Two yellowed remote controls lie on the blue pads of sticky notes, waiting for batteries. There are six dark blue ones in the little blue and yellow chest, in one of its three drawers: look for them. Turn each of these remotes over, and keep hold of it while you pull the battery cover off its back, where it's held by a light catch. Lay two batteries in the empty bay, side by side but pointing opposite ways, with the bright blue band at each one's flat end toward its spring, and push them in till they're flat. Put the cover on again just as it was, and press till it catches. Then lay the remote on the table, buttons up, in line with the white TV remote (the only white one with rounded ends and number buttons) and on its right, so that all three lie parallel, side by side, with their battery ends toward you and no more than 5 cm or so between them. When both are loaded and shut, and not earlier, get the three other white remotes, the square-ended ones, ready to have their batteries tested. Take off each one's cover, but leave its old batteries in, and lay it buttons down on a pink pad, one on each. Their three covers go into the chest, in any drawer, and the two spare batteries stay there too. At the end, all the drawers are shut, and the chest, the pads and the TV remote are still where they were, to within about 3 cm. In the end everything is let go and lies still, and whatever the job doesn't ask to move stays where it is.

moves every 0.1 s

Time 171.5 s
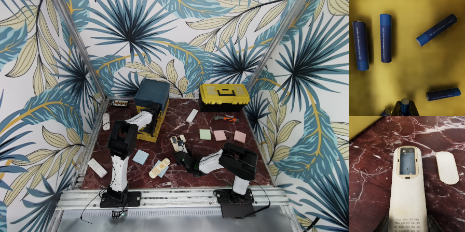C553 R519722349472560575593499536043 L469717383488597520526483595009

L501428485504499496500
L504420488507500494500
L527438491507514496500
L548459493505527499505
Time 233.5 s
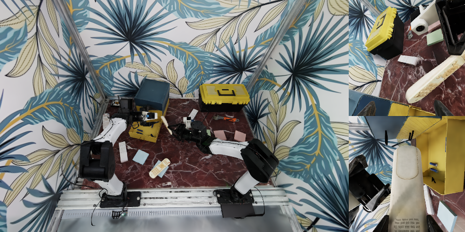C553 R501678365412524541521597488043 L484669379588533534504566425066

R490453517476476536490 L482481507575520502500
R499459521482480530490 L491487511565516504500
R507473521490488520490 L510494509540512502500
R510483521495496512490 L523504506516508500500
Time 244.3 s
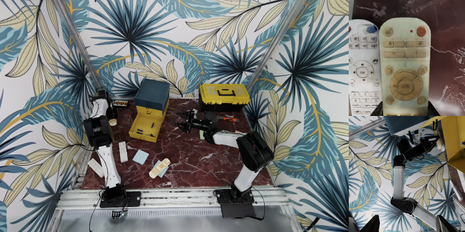C553 R511667374403501525493595468066 L403715402494598518595500531044

L501521501498498499500
L501525499497497499500
L500524498497497499500
L500515498498498499500
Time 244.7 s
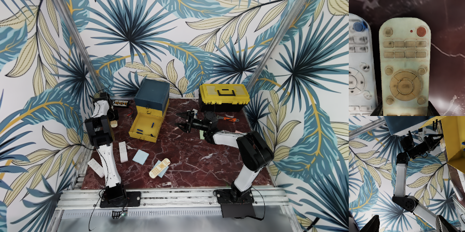C553 R511667374403501525493595468066 L403721402495599515595500531044

L500508498
L500505499
L501505499
L501505499
L500505499
L500505498
L500504498
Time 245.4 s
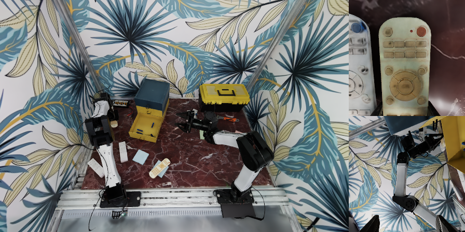C553 R511667374403501525493595468066 L403722402495599515595500532044

L501504498
L501504497
L501504497
L501504497
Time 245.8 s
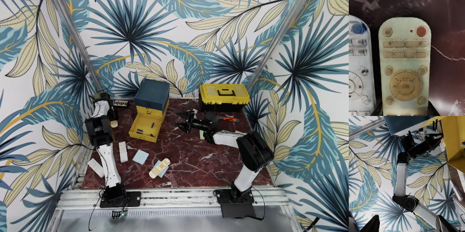C553 R511667374403501525493595468066 L403722403495599516595500532044

L501503497
L501503497
L501503496498500500514
L501503497498500500506
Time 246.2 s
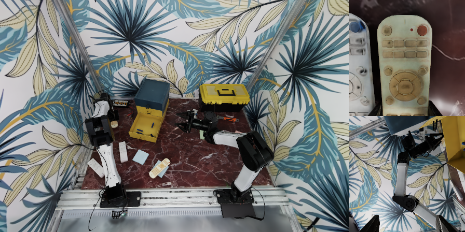C553 R511667374403501525493595468066 L403723402495599515595500532050

hold
L499497500
L499496501
L499496501
L499496501
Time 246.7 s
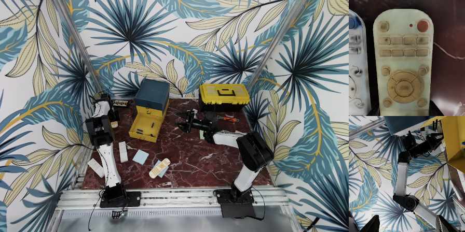C553 R511667374403501525493595468066 L403724402495599514595500532050

L500483498
L501470496500500500500
L501458495500500500500
L501447497501499500500
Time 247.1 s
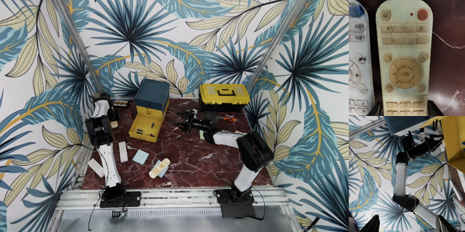C553 R511667374403501525493595468066 L404720400496599510595500532050

L516442484499501500517
L533441470496503500517
L547442458496506501509
L555442456498509502500
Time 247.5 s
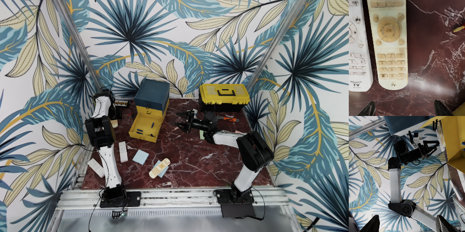C553 R511667374403501525493595468066 L414707391497600504596501528066

L554449455501510502500
L551456455502510502500
L549465454503511502500
L549470455504512502500
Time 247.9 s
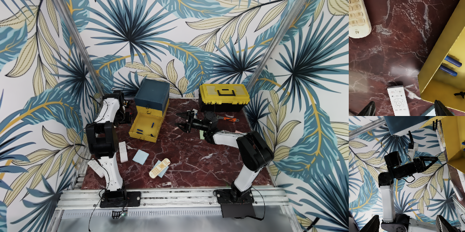C553 R511667374403501525493595468066 L432697376497600501599503515066

L550476453506514502500
L550479454507515501500
L550484453509517500500
L550487455510519499500
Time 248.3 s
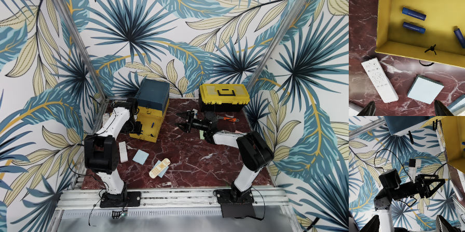C553 R511667374403501525493595468066 L451693359496600502600504495066

L551493454511521497500
L552497454512523496500
L552502455512525494500
L553505456513527493500
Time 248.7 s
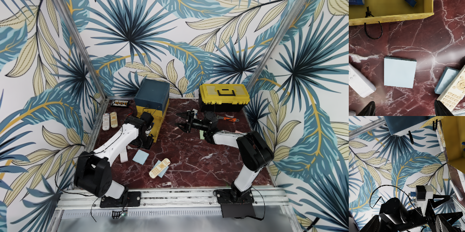C553 R511667374403501525493595468066 L468695340500600508594503467066

L553509458513528490500
L554512458514529488500
L550518461512528488500
L548522463510527488500
